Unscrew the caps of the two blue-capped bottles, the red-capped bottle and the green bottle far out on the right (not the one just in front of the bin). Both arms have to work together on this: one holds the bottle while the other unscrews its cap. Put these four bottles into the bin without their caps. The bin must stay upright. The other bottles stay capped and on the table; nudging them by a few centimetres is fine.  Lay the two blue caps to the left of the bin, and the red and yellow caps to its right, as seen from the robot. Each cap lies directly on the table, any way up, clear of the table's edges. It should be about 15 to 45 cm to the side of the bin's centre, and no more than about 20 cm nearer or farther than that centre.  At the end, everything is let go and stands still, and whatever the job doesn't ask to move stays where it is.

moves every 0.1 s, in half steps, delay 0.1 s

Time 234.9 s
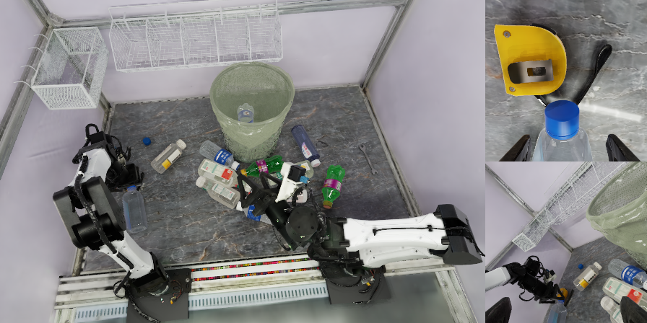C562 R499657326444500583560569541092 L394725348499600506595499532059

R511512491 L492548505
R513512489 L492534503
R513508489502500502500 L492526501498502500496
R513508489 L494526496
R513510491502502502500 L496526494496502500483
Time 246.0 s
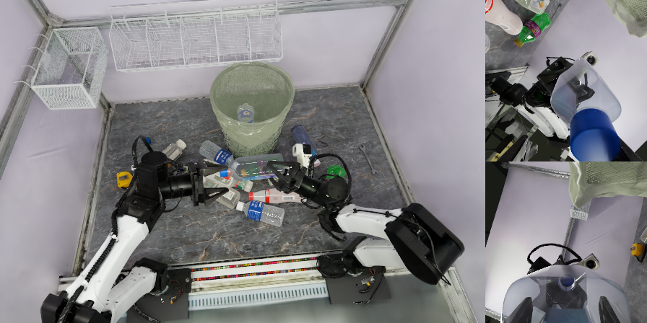C562 R510672340411475539483596522057 L484670329594522526502421561062

R504492480502490506490 L500488498509504493500
R505496486502496504490 L498488502506502494500
R505504492 L498490504506500496500
R506506496 L498492504
R504508498 L498496502
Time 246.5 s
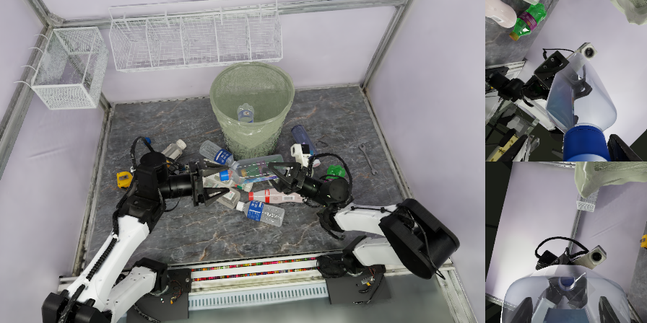C562 R510671338410472533478595521057 L485668328596518523501419559062

R504506500 L498498502
R502504502
R502502502
R502502502
R500502502
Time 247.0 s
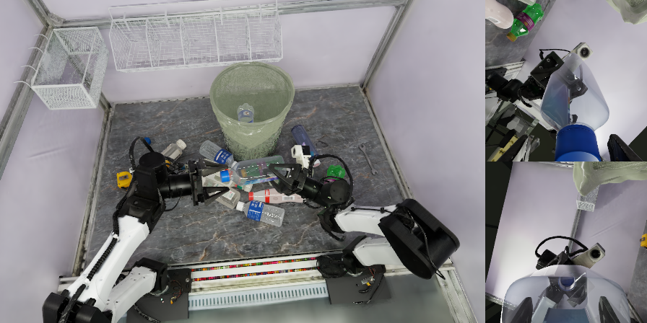C562 R510671337410471533477595521057 L484668329596517524500418557062

R500502502
hold
hold
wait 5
L504494504500500500490
L506490506500500500490
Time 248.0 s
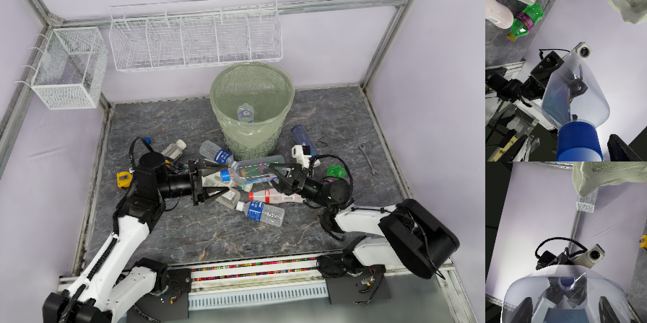C562 R511671337410471534478595521057 L484668329596517524500418557060

L506490506543508511489
L506490506586514523494
L506490506624522532500
L504490506644524535500
L504490506653526538500
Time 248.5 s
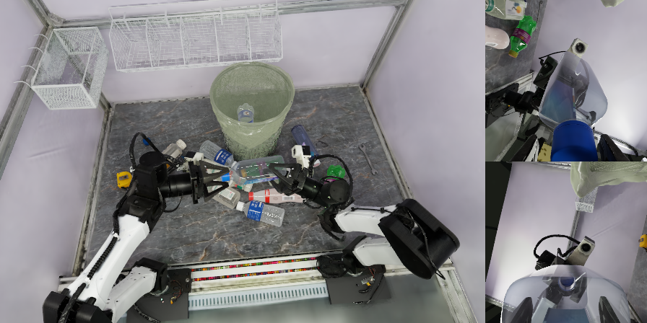C562 R511672338410472534478595520057 L484668329596517524511404525048

L504490504659528539500
L504490504661528541500
L504490504663528541500
L504488504663528541500
L504490504663528541500
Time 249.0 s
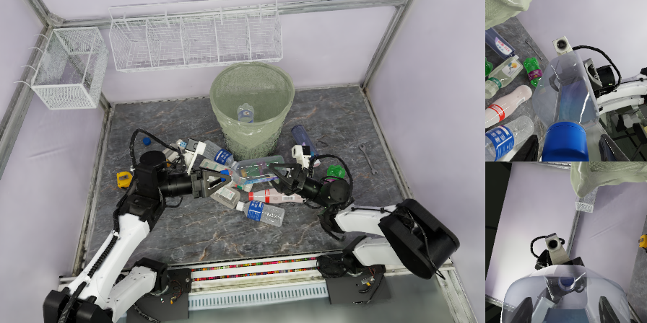C562 R511672338410472534478595521057 L485668329596517523529427437048

L504490504663528541500
L504490504663528541500
L504490504620520529460
L504490504577514518460
R502500504 L506490498539510509471
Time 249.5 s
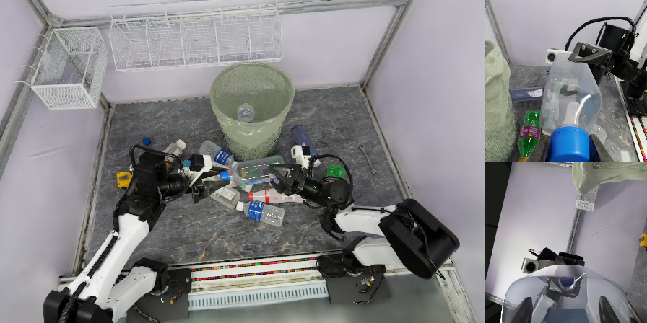C562 R510671337410471533478595523057 L484668330595518525524505403030

R502504506492500501490 L504490500532508506471
R500506506490500501490 L504492500528506506471
R500506506488498501490 L504492500480498494490
R500506506488498501490 L504492500435490483490
R500506506490500501490 L504492502392482471490
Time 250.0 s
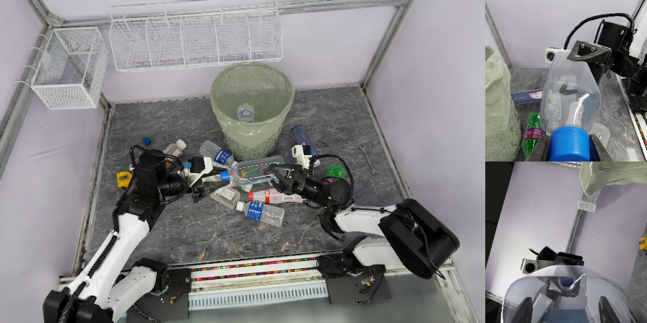C562 R510671337410471533478595523057 L484668330595518524524506403030

L504490500360478463490
R502494500512504499490 L502490500339474457490
R502494500514504497490 L502488498329472454490
R502494498512502497490 L502488498327472454490
R500496498510502499490 L500488496325472454490
